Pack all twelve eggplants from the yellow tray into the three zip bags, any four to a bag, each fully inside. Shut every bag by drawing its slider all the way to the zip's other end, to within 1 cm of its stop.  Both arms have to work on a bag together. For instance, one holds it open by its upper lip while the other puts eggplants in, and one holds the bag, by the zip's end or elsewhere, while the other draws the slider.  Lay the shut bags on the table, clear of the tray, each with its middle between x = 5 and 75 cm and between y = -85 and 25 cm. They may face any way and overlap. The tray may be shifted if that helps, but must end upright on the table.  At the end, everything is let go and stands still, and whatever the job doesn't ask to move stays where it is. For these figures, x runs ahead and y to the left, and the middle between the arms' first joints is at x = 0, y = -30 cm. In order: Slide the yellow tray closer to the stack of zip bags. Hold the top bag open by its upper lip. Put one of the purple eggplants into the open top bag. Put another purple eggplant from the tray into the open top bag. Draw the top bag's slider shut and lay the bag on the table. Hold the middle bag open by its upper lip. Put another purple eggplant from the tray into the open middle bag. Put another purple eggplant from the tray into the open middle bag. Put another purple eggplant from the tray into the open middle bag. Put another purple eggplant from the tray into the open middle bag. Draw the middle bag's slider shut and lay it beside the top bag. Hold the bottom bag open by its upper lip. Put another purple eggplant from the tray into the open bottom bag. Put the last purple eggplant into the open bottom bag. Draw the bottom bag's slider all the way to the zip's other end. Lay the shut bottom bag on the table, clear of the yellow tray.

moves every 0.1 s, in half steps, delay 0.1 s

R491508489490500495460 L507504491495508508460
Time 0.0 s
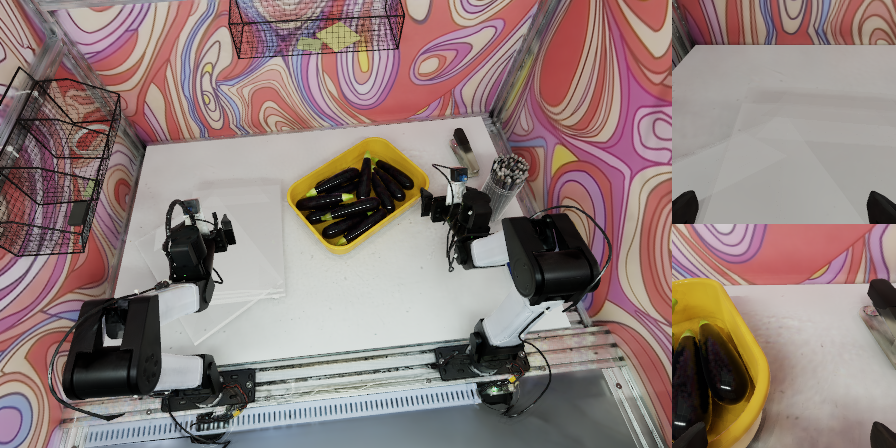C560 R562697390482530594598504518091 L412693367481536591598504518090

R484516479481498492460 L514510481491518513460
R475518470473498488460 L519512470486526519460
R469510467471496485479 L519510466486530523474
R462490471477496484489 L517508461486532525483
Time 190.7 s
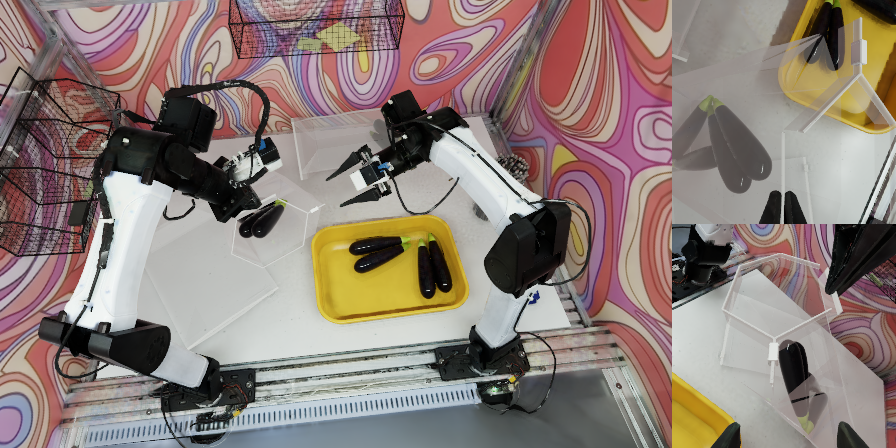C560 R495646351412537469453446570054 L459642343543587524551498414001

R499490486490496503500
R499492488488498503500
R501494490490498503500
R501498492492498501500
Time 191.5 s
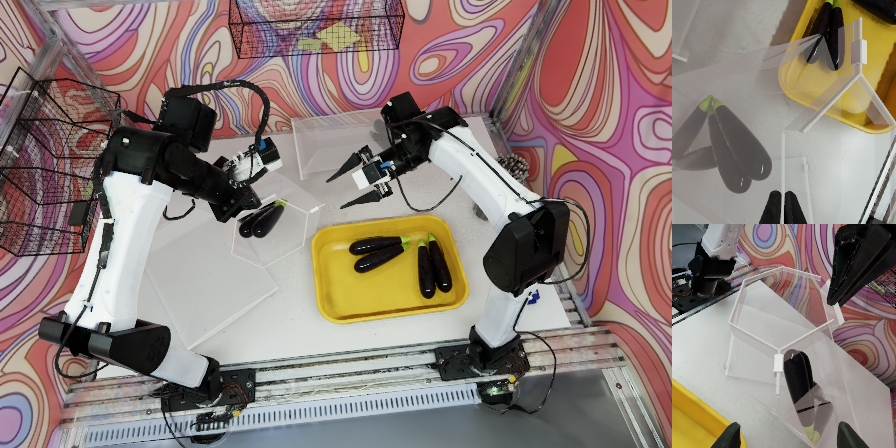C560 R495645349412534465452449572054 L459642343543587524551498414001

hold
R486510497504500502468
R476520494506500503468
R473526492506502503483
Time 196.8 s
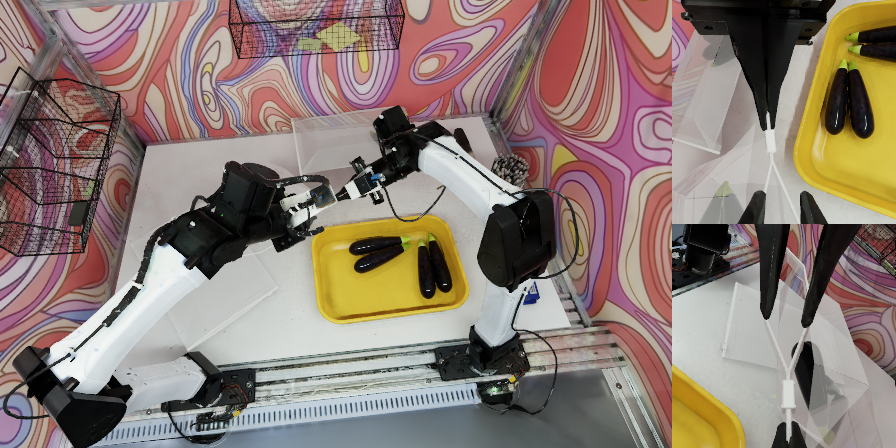C560 R493657353413536467452448570002 L485650343553563556539540417017

R502492500 L527468540540492483500
R500492500 L515472537531492487500
R500494500 L512486529523494490500
L508496523517496493500
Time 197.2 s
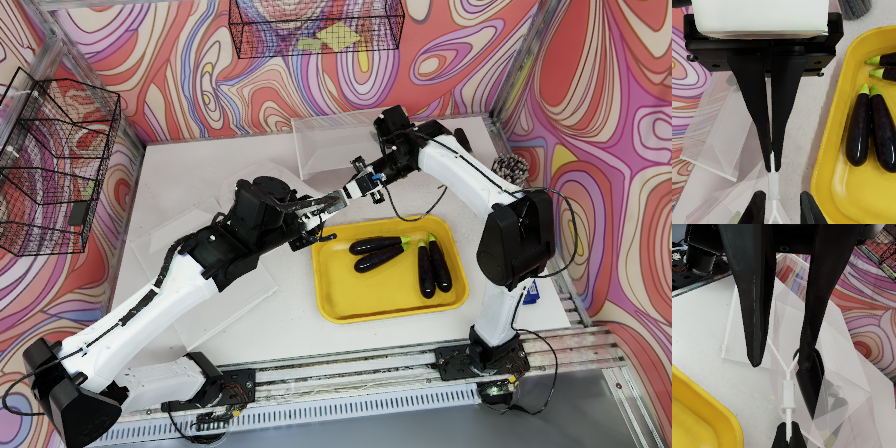C560 R493657353413535466452447570002 L490650347556552565542550424017

L504500522512496495500
L502504520508496497500
L500510520506496499500
L500514518504496498500
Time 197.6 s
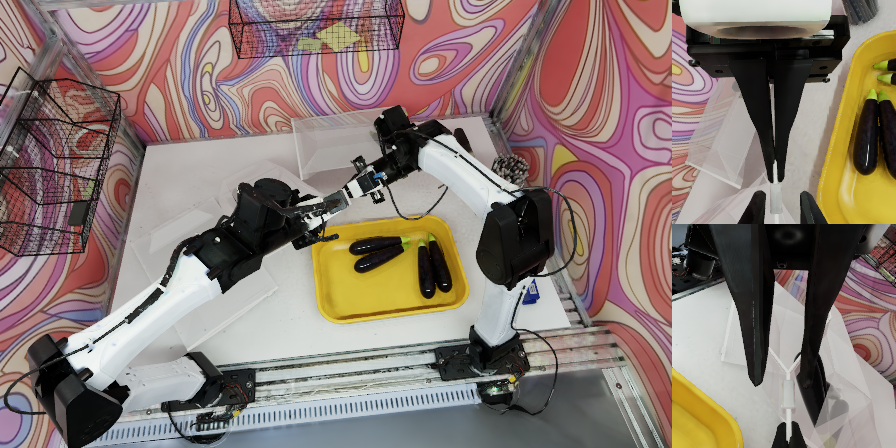C560 R493656353412533465452447570002 L491651348557549566542552425017

L498516518
L499512516
L497508514
L497504510
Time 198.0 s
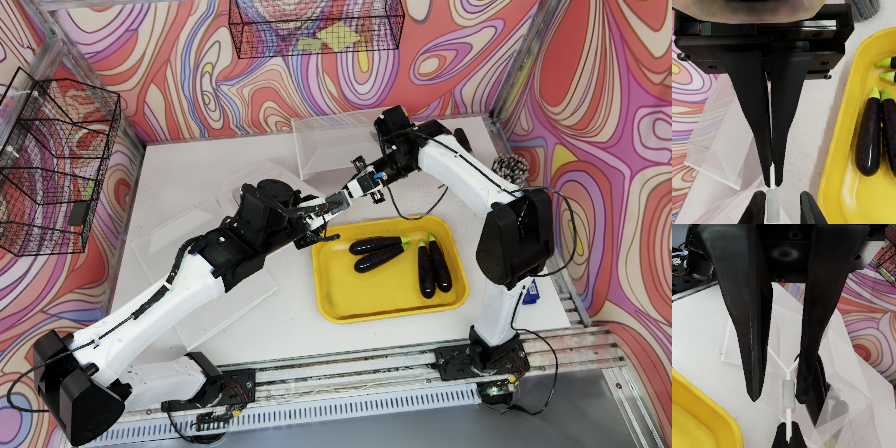C560 R493656353412533465452447570002 L491653349557549566542552426017

L497502510
L497502510
L497502510
L497502508
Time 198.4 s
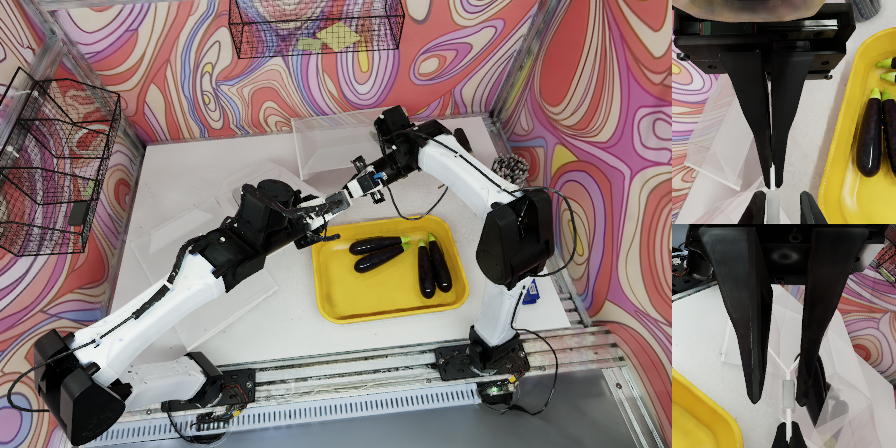C560 R493656353412533465452447570002 L491653350557548567542552426017

L497500506
L498500504
L496500504
L498500502
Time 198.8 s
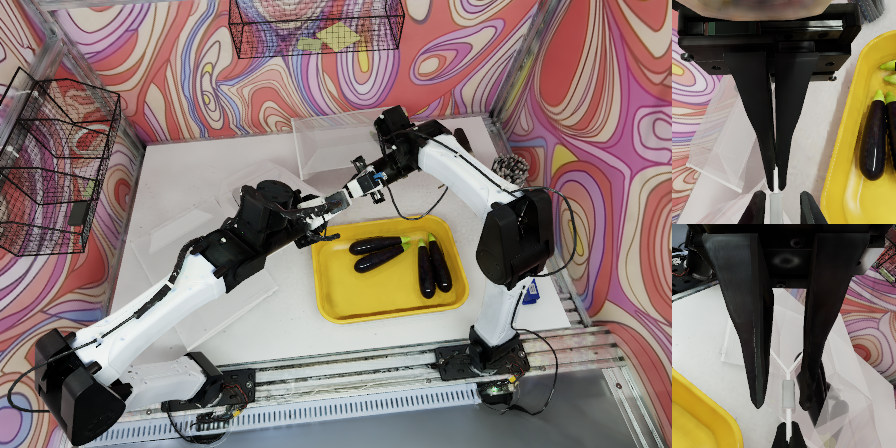C560 R493656353412533465452447570002 L491653350557547567543553427017

L498502502
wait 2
L498502500500500502482
L500502500500500502482
L498504498498500502493
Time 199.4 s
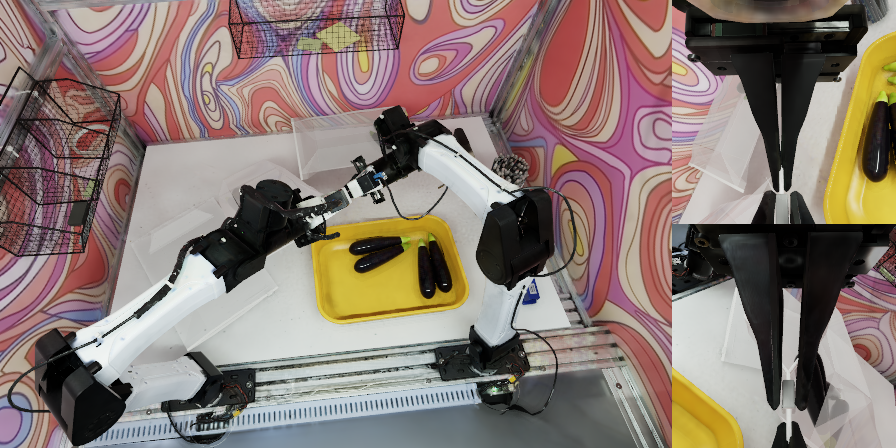C560 R493656353412533465452447570002 L491653351557546568544553428007

L498504498498500502494
L500504498498500502494
L500504498
L500504498
L481508482496502504494
L463512467496504504494
L438516450493504505494
